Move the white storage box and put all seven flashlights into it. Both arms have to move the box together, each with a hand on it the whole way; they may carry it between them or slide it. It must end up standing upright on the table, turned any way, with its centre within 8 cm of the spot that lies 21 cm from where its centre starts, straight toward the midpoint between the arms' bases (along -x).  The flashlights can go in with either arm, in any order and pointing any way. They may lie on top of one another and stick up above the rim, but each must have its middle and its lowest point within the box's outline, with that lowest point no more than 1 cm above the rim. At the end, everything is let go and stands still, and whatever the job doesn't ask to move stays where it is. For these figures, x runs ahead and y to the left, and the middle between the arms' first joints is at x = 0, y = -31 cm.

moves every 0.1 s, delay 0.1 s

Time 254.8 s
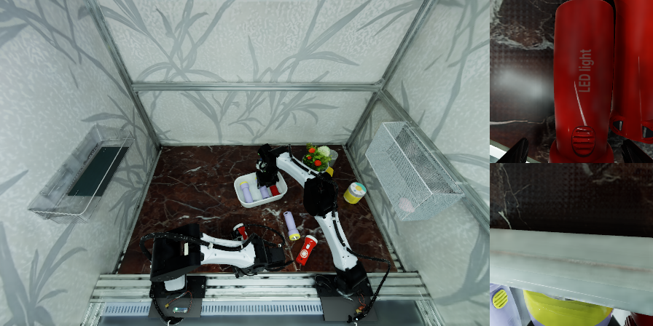C551 R521717386474596496593526527036 L500719301485596524587501549065

R496504504503499503514 L502506501501501501460
R497506502502499502511 L502505501501501501460
R497506502501499501510 L494478500501501504460
R498504501 L487452501500501507460
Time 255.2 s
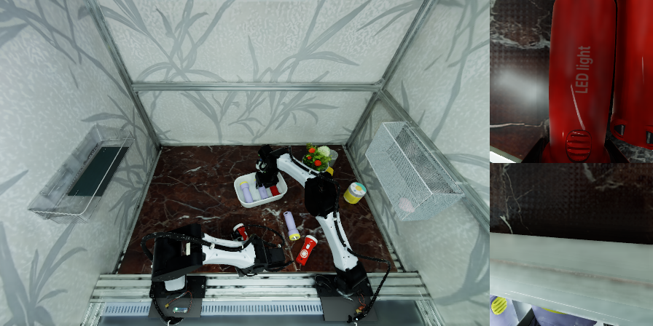C551 R520718387472596498592527528046 L500720301485596524587501549045

R501479496498499499500 L484432512500506507490
R503456491496499498500 L483421524500511504490
R517441486501501496500 L470440541499513505490
R532442479504503493500 L460460552499515507490
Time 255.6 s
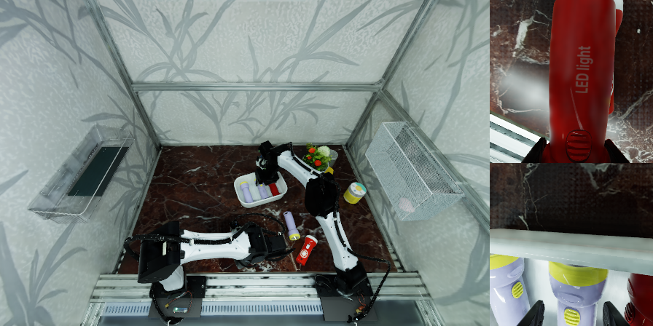C551 R520709388471596500592528529046 L498702306487596524588500547045

R551462468508506491500 L457482561500515508490
R556468471515509492500 L462492566501515506490
R562481467517511492508 L478496571501514505490
R561488468518512492508 L493497576501512504490
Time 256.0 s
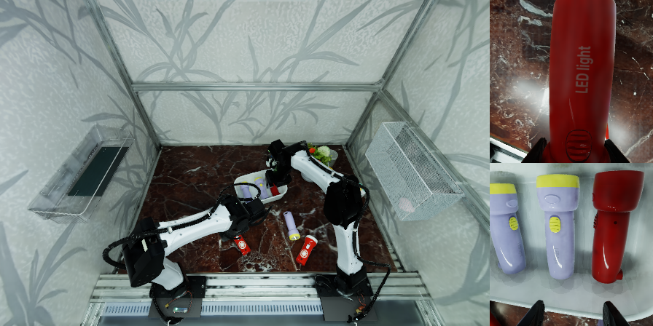C551 R534697374479598504595519527048 L484696325483596522589506545045

R550495459517513491510 L519497572500512505490
R539497450516514491506 L535497566500511506490
R521504447515514492507 L549497557500511506490
R506511444515512494505 L554497548499511507490
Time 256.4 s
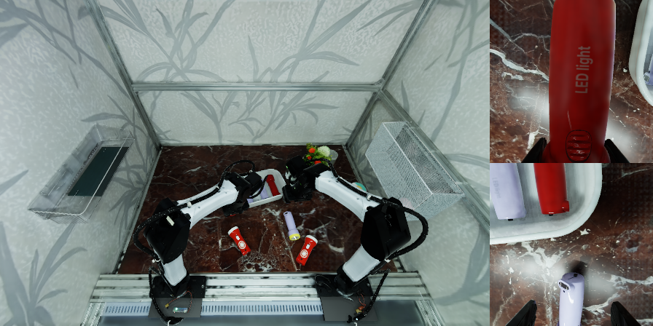C551 R551696354489598518598507518060 L488697347480596520591510540045

R500520455510508495500 L553499545499510507490
R502525465505505495500 L551501543498509507490
R502516487504505496500 L542502538500507505490
R502507499504505498500 L534502534502504502490
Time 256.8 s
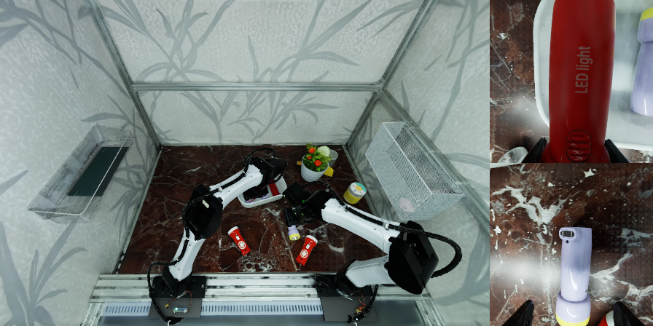C551 R551702336495597524598501517063 L508697365480596521593512534045

R501499506504504499500 L516500517502503502490
R501499506504504499500 L506498506501503503490
R502499505503503499500 L499498499500503504490
R502499504503503499500 L500498501501503503490
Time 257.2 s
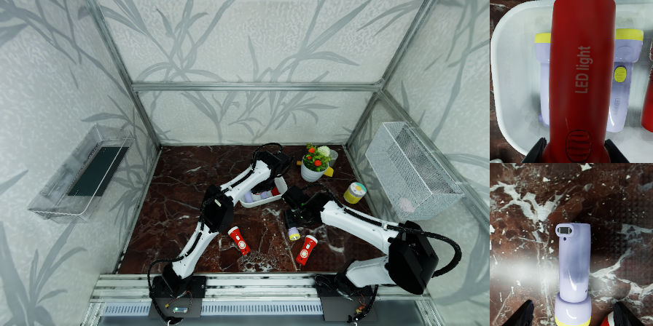C551 R551703336496597525599500515063 L514698371481596521594511533045

R502500503 L502500503502503502490
R501500502 L503501503502503502490
L503501503502503501490
L503501503
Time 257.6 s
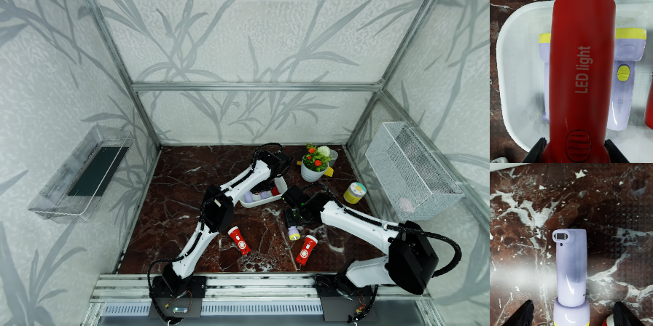C551 R552702337498596528599499513063 L513698371480596521594513532045

L503500502
L502501502
L502501502
L502500501
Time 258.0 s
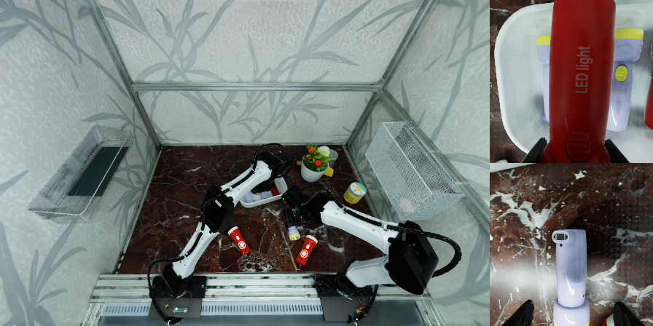C551 R552702337498596528599499513063 L514698371479595523594513530045

hold
hold
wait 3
R496511498501499501500 L501512504502499498490
R493522496503499502500 L504524509504499496490
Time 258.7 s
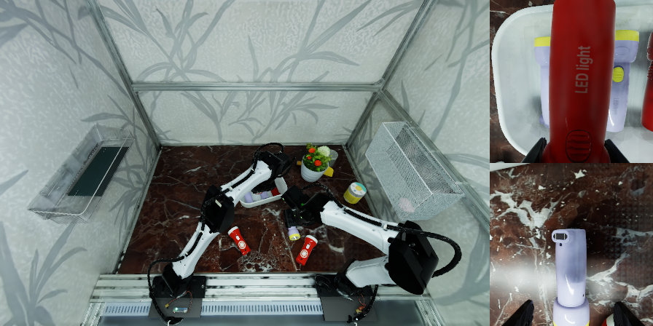C551 R552703337498596528599499513063 L514698371480595523594512530045

R494530497503499502500 L501530507503499497490
R495531501503500502500 L502520507505499496490
R496527507502501502500 L504508506505500496490
R497525506 L502503505504500496490
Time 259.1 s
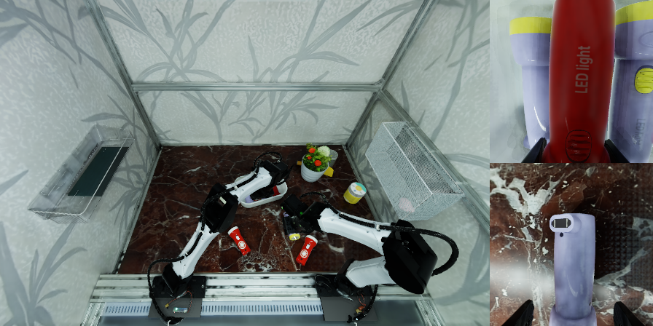C551 R552712334497596528599499515063 L513712371477595521594516530045

R499521505501501500500 L501495505504500497514
R500517504 L499496502502500498511
R500512503500501499460 L499496501501500498510
R502509502499501499460 L498496500
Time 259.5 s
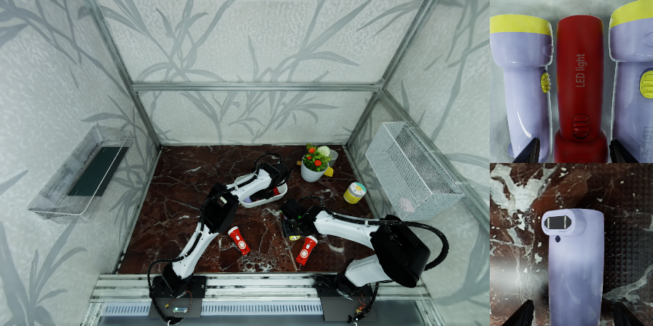C551 R552718334497596528599499515054 L514714371479595524594514530056

R502506502499501499460 L495471496500499499500
R502505501499501499460 L491447493499499500500
R507482496497500497460 L481438484501495496500
R512459490494500494460 L472439476504491491500
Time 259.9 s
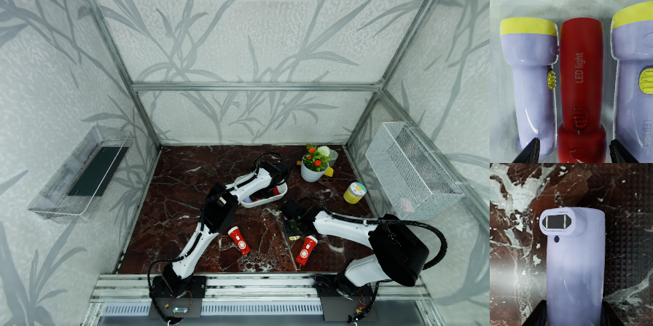C551 R552719334497596528599498515041 L514709371478595523594514530056

R508436502495496497490 L452457460503487491500
R500421517498492501490 L447472456504485490500
R498441540498491501490 L450486449503483490500
R499466555497490499490 L456494443503483490500
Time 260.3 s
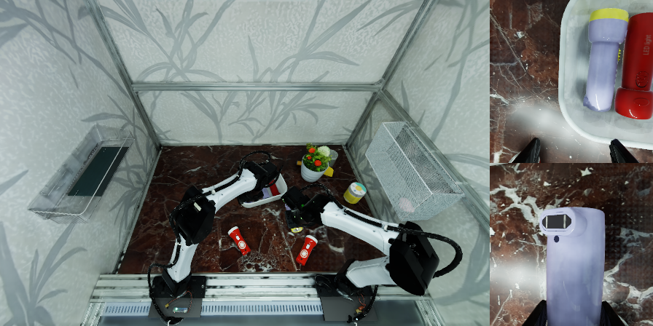C551 R551700338496596528599499517041 L497697357479595524592511539056

R494490565495490498490 L475496435502482490505
R486501568496491498490 L489497429502481491505
R469501562497490500490 L514507433503484489505
R456499556498489500490 L524520438502485489500
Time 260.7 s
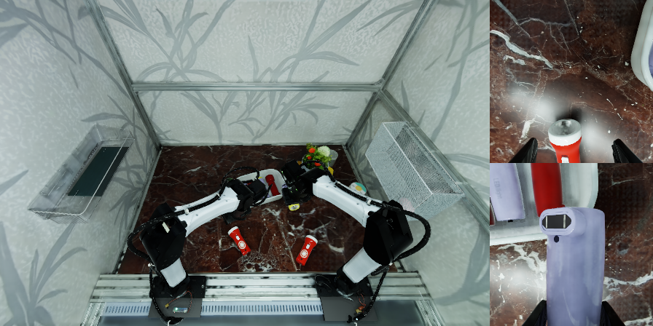C551 R549696360497597525598498521041 L488696337480595524586505550060

R450500552498490501490 L518525455500488493500
R449503548497491500490 L509524469499491497500
R460504540499494501490 L503515483498493498500
R471504534500496501490 L499509491498494499500
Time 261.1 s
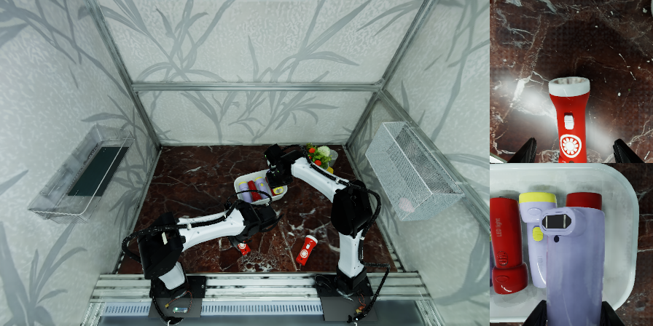C551 R533696379494596526596498529041 L494702323483595526584500555062

R487502518 L498505494498496499500
R494500509 L497504495497497499500
R498501502 L496504494497497500500
R499501501 L496504494497498500500
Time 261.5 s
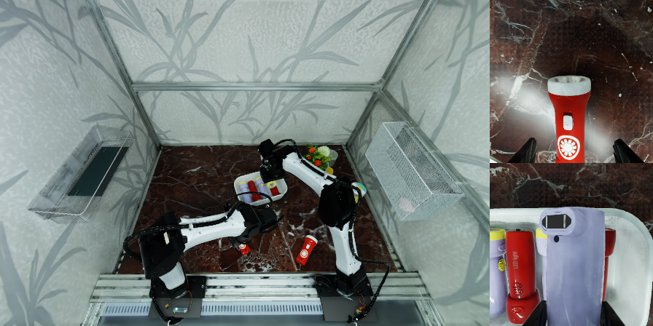C551 R528697385493596527595499530041 L494703322483595526582499557062

R498501502 L496503494497498500500
R498501503 L497502496
R498501503 L498500497
R499502502 L499499498
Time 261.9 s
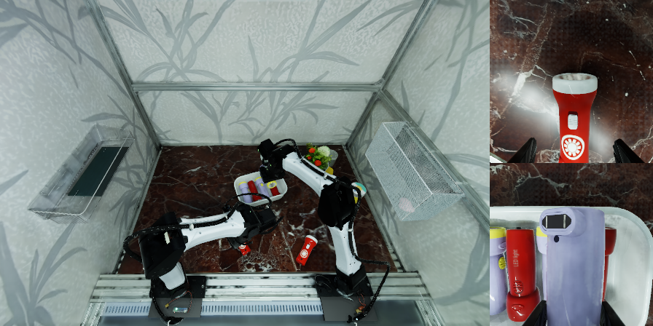C551 R528696385493596526595499531041 L493704321483596523581500558062

L499499499
L498499500
L498498500
hold
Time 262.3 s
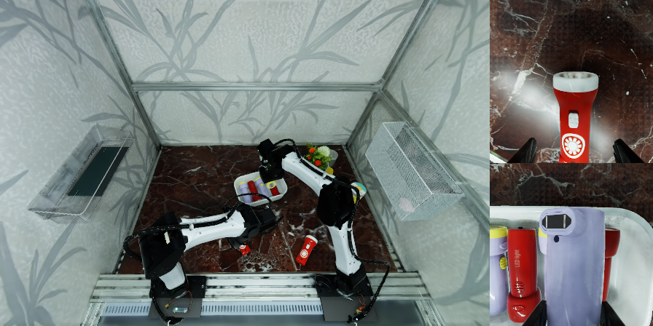C551 R527697385492597525595499532041 L493704321483596523581501558062

hold
hold
hold
hold
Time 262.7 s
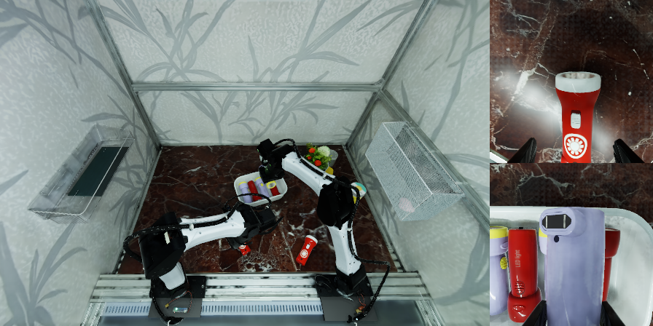C551 R527697385492597525595499532041 L493704321482596522581501558062

R503507501503500502490
R507514501505500503490
R508526498503500502490 L507516503502503498500
R506523500503501502490 L512534505503505497500
R501511505505501503490 L510543505503504498500
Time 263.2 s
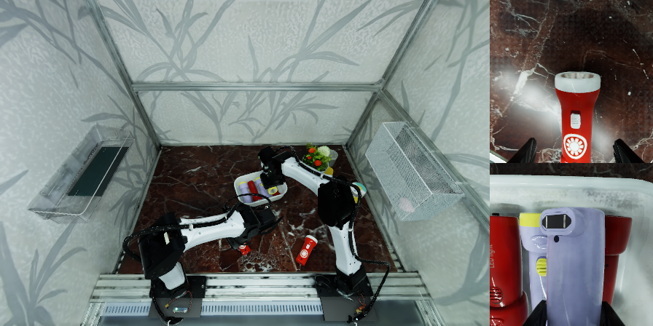C551 R530707383494597522595498532041 L493706321483596523581501558062

R499507505505500503490 L509543505502503499500
R501504502503500502514 L507535505
R504503498501501500511 L505528505502502500500
R504502497501501500510 L503519504502502501460
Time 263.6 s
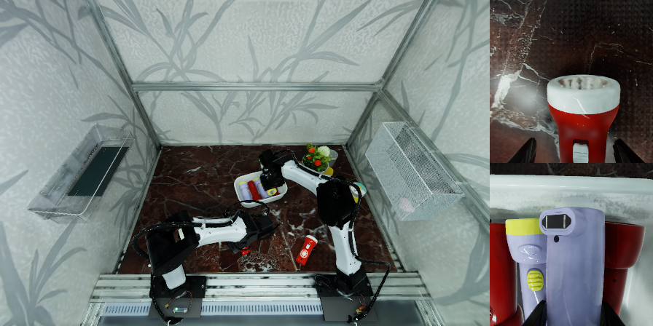C551 R529710384492597525595500532046 L493717320483596522582501557062

R504502496 L502513503501501501460
R509475490499501499500 L501509503501501502460
R513448484 L500509502501501502464
R531442469500512499500 L494483500499501504464
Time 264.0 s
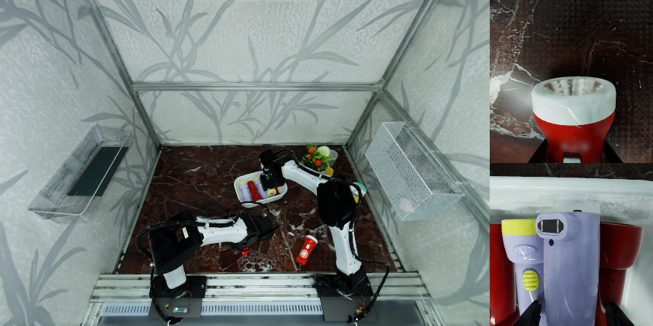C551 R530710383493597524595499532052 L493719320483596523582501557037

R546441458504524500500 L488457498498501507464
R559460446504531501500 L494437512498508505490
R563481444503533501500 L504425526499515502490
R564497439500533499504 L511444546499519501490
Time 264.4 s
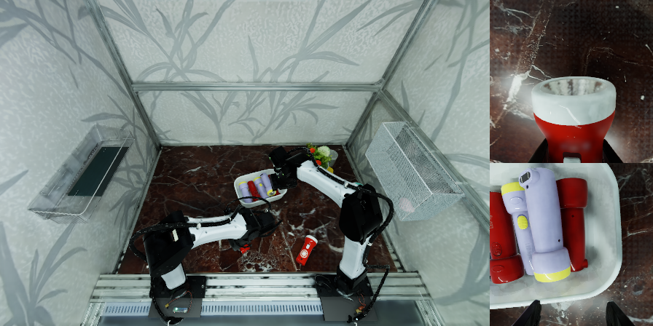C551 R541693370496596527599500516052 L493707322483596523584502554037

R563502436500534498500 L513466557497521503490
R555500429500534498505 L517488568497521504490
R549499422500535497500 L522501574498521502490
R536501419501536498500 L521505573498521502490
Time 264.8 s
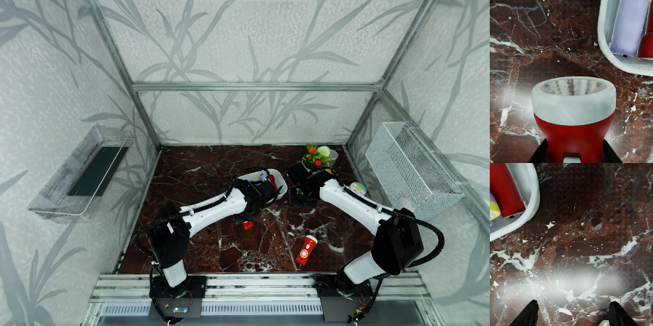C551 R559693349505596526599499485056 L498694341488596525591501542037

R524505416502537498500 L519504571497521502490
R515517421502534499505 L519503571498520501490
R513527427502533499505 L518504569498518501490
R512531446501524497500 L516504558500513500490
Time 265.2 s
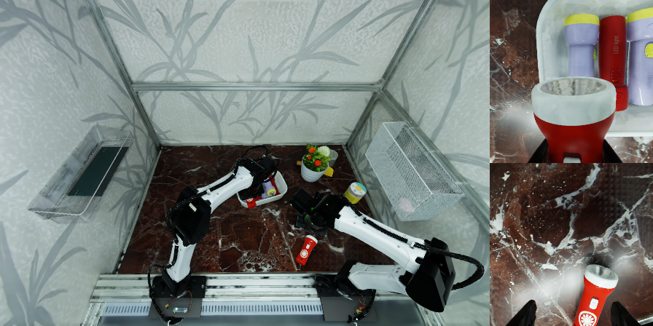C551 R562694324510596525592501461060 L504694365491596525596502528037

R510528462500516497500 L516503548502509499490
R510517482502511497500 L511503526502506499490
R511509492503508498500 L507503514501504499490
R510505497503506498500 L503504507
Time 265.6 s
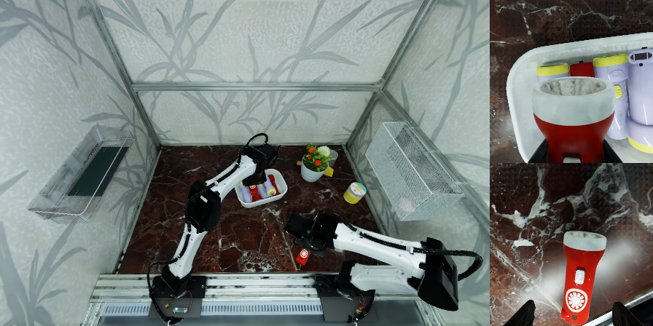C551 R562701312514596522587499450061 L508694378493596527598501520037

R510504499503504497500 L504504507
R511503498502503497500 L504504508
R511503498502502497500 L504504509
R510502498502502497500 L504503509
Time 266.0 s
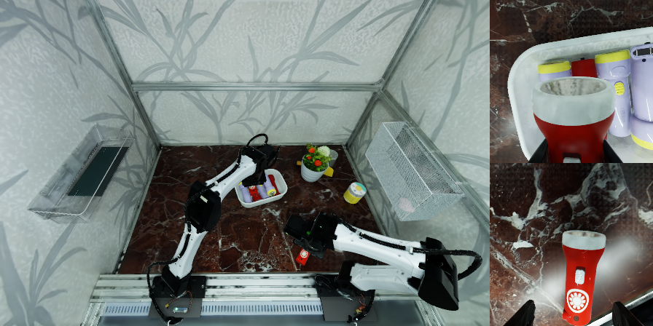C551 R562702311514596523585500447061 L507694377493596526598502519037

R507501499 L504503508
R505501499 L503502505
R504501499 L503500503
R502500499 L502499501
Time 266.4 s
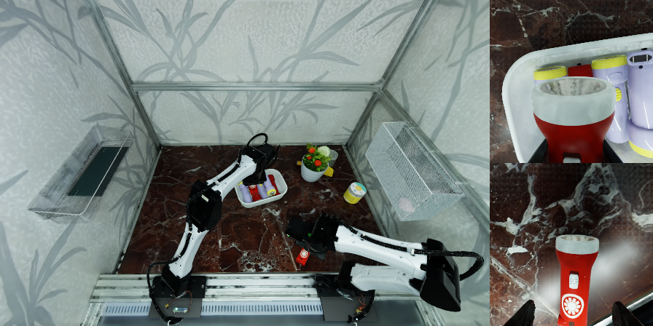C551 R564702311516596525584500446061 L508695379494596527598501519037

hold
hold
hold
hold
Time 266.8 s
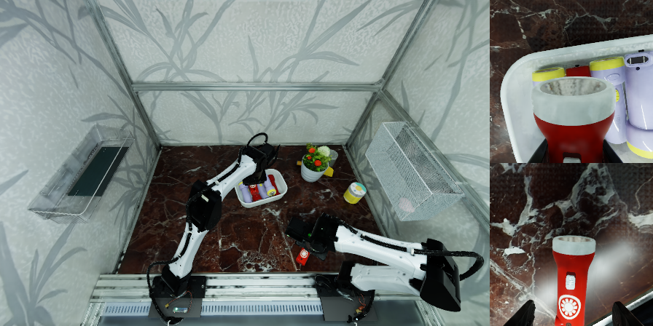C551 R564702311517595524584499446061 L508695379494596527598501518037

hold
R495517504500503503500 L498503508512491501490
R490534508502506505500 L496506517524481501490
R492543507501505504500 L495518511520484502490
R493541506501503504500 L498518506513491501490
R493530506501502504500 L501509505509496498490
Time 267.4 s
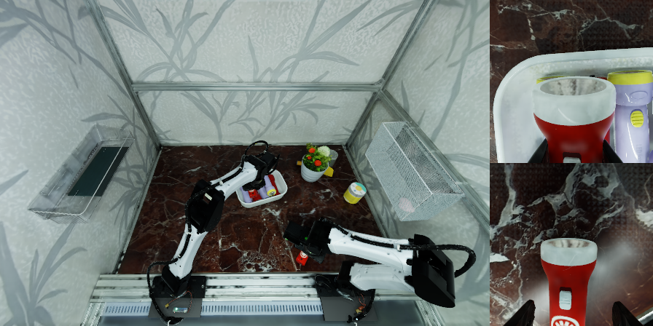C551 R565712311519595523583497444061 L506705380486593534596504528037

R494524504501502503500 L498507504506497499490
R496516503500501502460 L497505501505497500514
R498511501500501502460 L497506500503497501511
R498506501500501502460 L496506500503497501510
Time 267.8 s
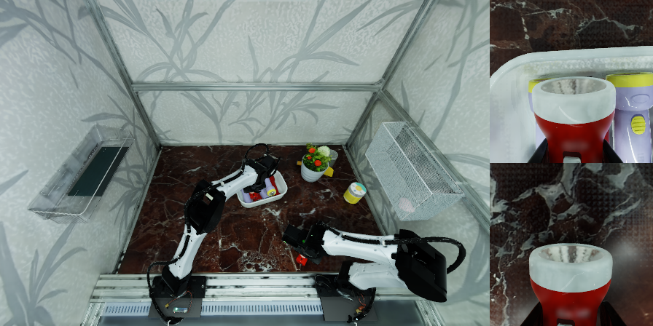C551 R565719311519595523582497443040 L507707381487592537596501529043

R499505501500501501463 L495503499502498502500
R506479497498501498463 L491479495500498503500
R512454493496501495463 L487454492499498503500
R501430504498490498490 L475445485500505501500
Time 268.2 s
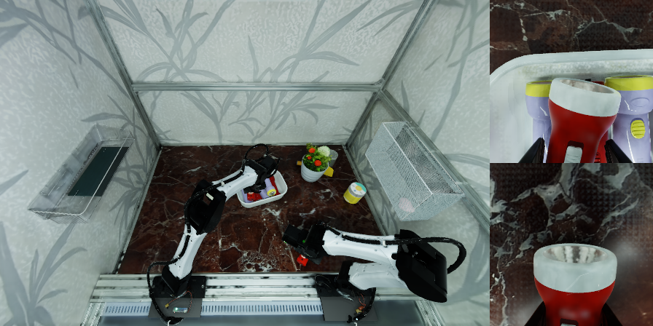C551 R566716311520595523582496443038 L507706381487592538596501529048

R491420516501479501490 L464446478500512498500
R477434533502473502490 L446461465498516499500
R466449546502470502490 L442473463498518498500
R455470560504470502490 L443488460497519499508
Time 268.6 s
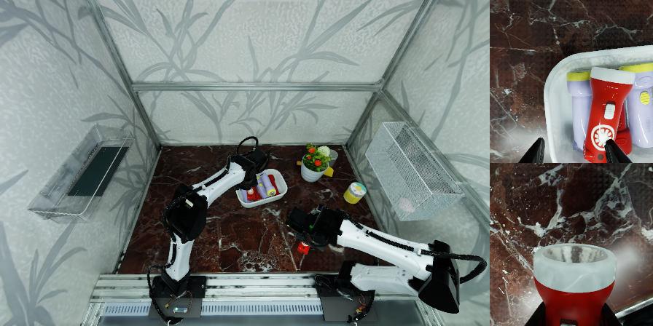C551 R560693318511595529590503456038 L495692374492592538598500521048

R446483569506469505490 L445496458496520499508
R443492572506469507490 L448498459497519499508
R442493575507469508490 L449498461497517499500
R441492576507469508490 L460497469499512499500
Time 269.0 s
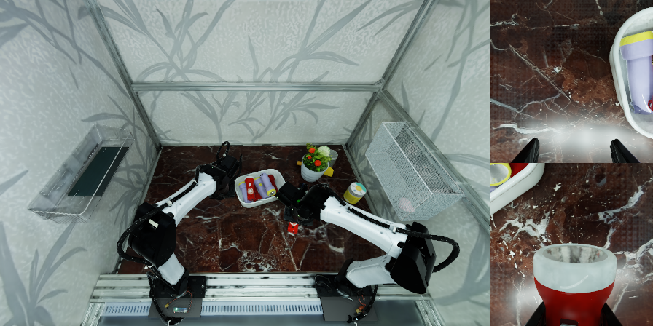C551 R548690337504595531598502479038 L475691361497594534600501507058

R441492575508469509490 L469498476499507500500
R442492574508469509490 L484501484499505500500
R444492573507470509490 L493503489499503500500
R447494571506472508490 L497504492
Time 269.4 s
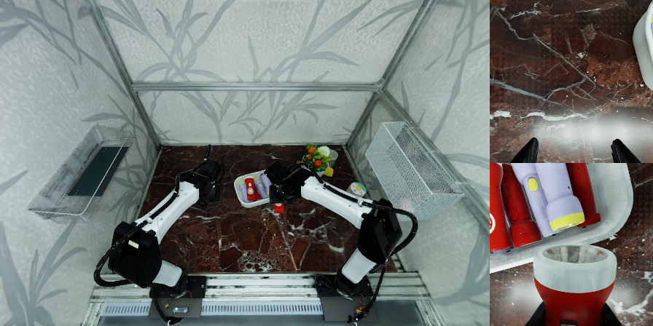C551 R534691359493594532600506505038 L465689355499594534600500501059

R450495567505473507490 L498503493
R458494556505480507490 L498502493
R465492546506486506490 L498502493
R478492528504491505490 L498500495
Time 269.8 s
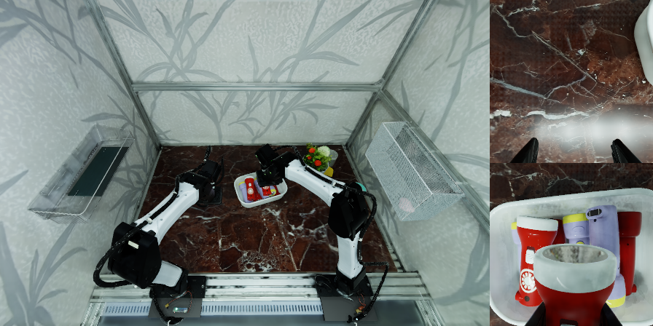C551 R520691378483593533596509525038 L465690354499594533600501500059

R486493516503494505490 L499499498
R492495509502496504490
R493496508502497504490
R493495509502497505490
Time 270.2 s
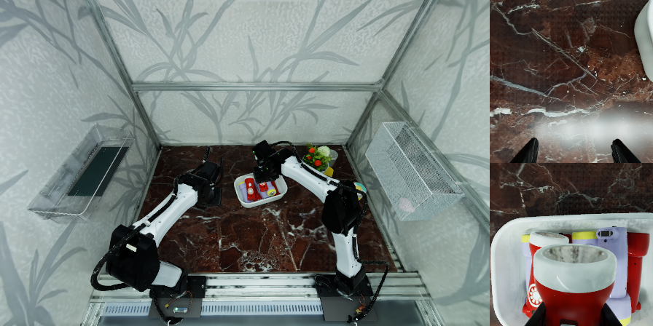C551 R518690382481592533595509529038 L464690353500594533600500500059

R492495510502497505490
R493495510503498505490
R493496508503499504490
R494498505502499503490
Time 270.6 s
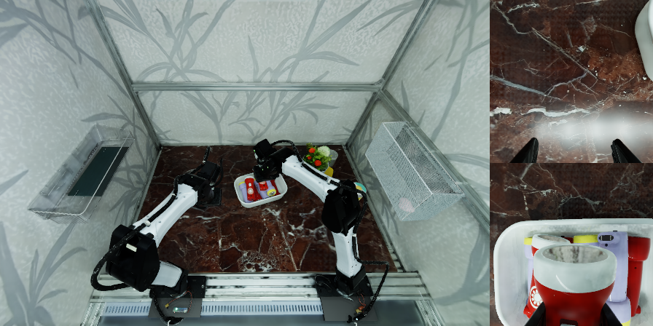C551 R517690383479592533595511530038 L464690353500594533600500500059

R496499503
R498500502
hold
hold
